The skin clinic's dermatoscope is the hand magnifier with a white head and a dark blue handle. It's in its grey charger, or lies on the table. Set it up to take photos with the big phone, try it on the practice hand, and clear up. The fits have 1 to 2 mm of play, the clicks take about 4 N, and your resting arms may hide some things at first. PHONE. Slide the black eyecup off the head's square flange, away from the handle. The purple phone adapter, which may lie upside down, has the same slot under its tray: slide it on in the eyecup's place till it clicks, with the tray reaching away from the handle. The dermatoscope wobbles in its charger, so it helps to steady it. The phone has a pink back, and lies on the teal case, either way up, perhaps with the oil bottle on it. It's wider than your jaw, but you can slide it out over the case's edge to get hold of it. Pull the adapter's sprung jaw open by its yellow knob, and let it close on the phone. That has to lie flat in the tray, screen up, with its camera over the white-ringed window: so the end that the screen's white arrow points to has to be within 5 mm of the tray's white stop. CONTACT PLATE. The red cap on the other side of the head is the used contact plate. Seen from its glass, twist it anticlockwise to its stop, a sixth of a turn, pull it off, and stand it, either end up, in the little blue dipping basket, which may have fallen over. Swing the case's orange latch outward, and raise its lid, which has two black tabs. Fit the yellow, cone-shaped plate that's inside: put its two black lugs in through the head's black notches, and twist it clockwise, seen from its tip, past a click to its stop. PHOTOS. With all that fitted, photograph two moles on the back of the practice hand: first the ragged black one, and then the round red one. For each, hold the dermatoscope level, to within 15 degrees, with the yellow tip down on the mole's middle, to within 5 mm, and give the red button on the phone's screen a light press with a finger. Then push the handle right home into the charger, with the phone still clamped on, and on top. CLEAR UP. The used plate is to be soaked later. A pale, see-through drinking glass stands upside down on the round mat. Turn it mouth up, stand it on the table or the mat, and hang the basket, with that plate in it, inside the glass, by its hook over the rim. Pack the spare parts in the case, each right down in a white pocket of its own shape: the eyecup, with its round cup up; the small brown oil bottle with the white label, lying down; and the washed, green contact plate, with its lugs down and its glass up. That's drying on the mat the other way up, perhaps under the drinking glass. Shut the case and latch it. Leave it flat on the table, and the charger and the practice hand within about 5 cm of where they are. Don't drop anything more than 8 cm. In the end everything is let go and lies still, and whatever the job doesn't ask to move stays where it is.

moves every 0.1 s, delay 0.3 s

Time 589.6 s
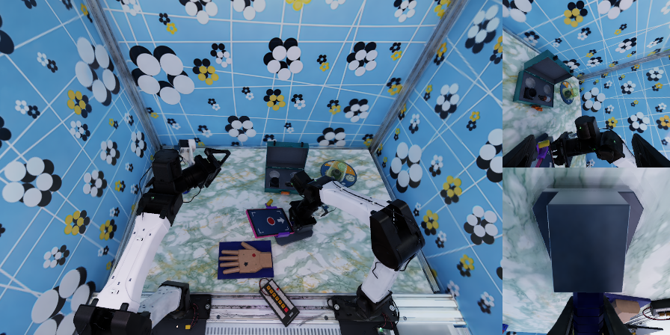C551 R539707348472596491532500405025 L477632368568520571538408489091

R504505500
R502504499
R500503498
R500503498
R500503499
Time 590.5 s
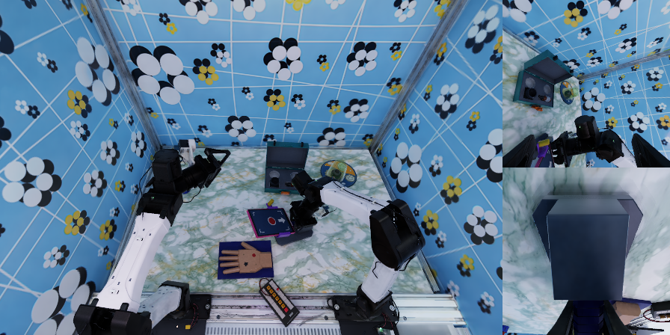C551 R540708348472596491532500405025 L477632368568520571538408489091

R501502499
R501502499
R501502499
R501501499
R501501499
hold
R501501499500500500522
R501501499500500500522
R501501499500500500520
R498497502
R497495503
R497496503
R498496503
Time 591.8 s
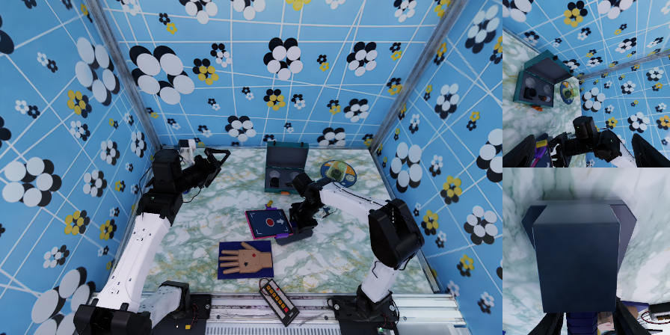C551 R540710347473596489531498405046 L477632368568520571538408489091

R498496503
R498496503
R503480505504500493500
R508464506506500486500
R519461516509498482507
R528469519509496480507
R531484512505496482500
R534493517504495482510
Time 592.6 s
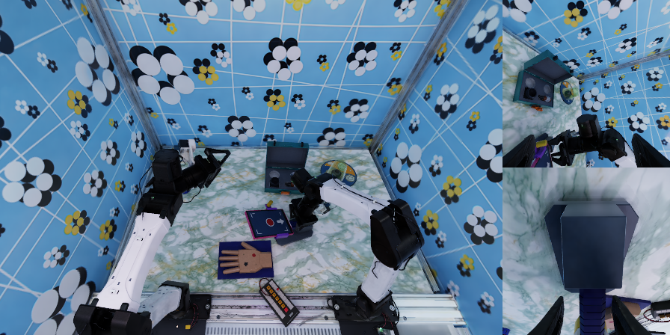C551 R540704351477597494532501405048 L477632368568520571538408489091

R537500523504493483510
R537502530505492483505
R538503533506491483510
R536501534507490483510
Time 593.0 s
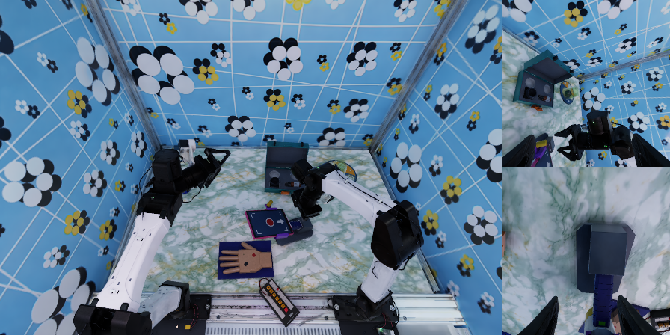C551 R546696357491600502536505407060 L477632368568520571538408489091

R535501534507490484506
R535500536508490484510
R535500539508489484510
R533499540509490484505
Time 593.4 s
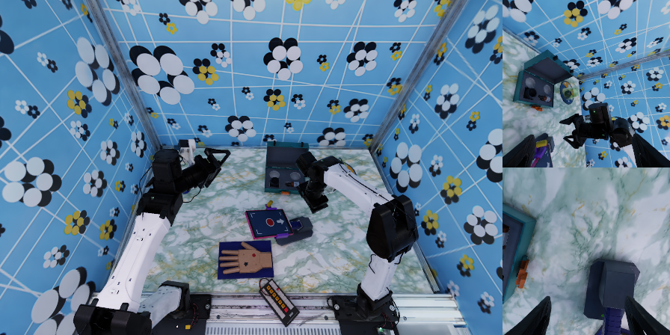C551 R556696367504600508543506410072 L477632368568520571538408489091

R533499542510490484508
R533498542510490484508
R533498542510490484500
R533497545510490484500
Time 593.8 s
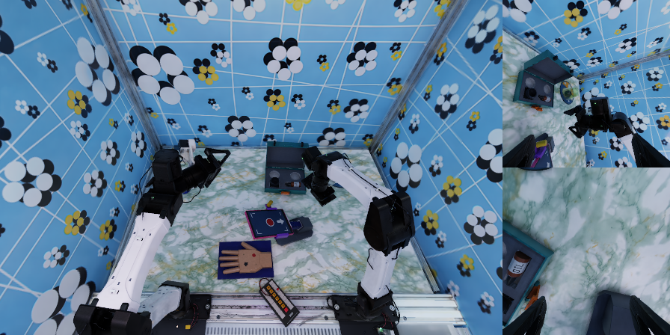C551 R566696377515598516552506415083 L477632368568520571538408489091

R533497546511490484500
R532496545511490484500
R533495545511490484500
R532494546512490484500
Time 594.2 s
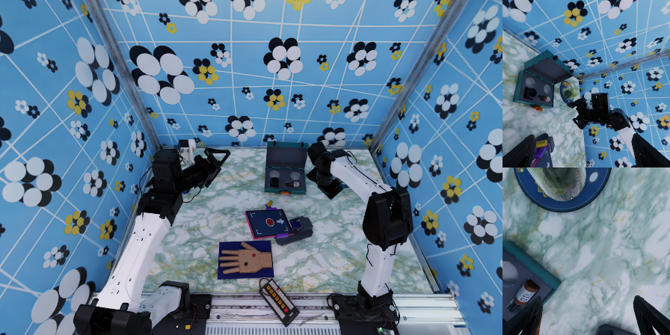C551 R575696387525594524560505420089 L477632368568520571538408489091

R530493546512491485500
R523494537510493488500
R519494533509494489500
R516493530509495490500
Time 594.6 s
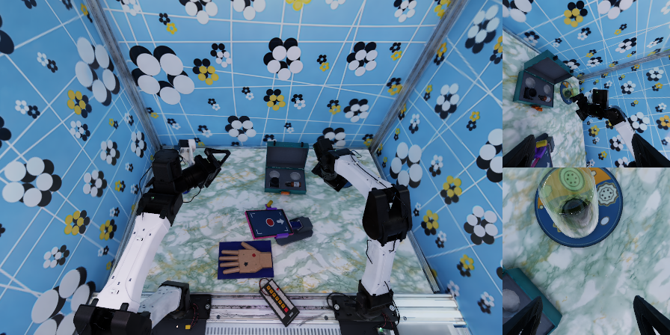C551 R584696397533588534569502427089 L477632368568520571538408489091

R516493529509496491500
R516494527508497492500
R515495524507498493500
R512495522507499494500
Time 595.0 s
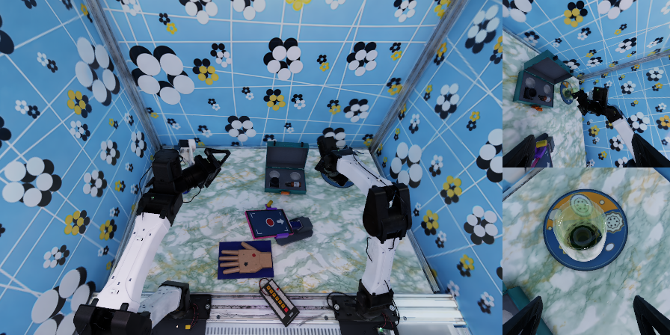C551 R589696404537584541574500433089 L477632368568520571538408489091

R511494520507499494500
R510493520507499495500
R511493520507500495500
R511495518507500495500
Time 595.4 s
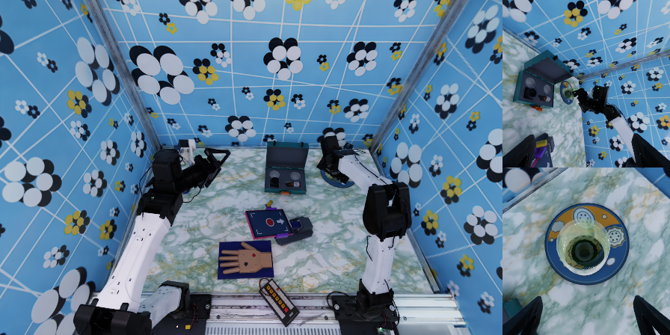C551 R592696408539581544576499435089 L477632368568520571538408489091

R509495516506501496500
R506495513506501496500
R505497511505502497500
R505497510505502497500
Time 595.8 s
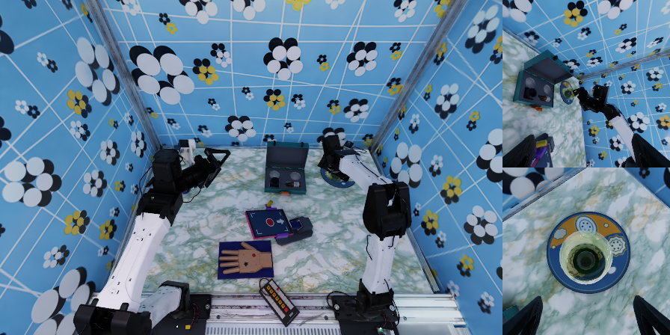C551 R593695411540579547578498437089 L477632368568520571538408489091

R505497510504502498500
R504498508504502498500
R503497506503501499500
R502496504
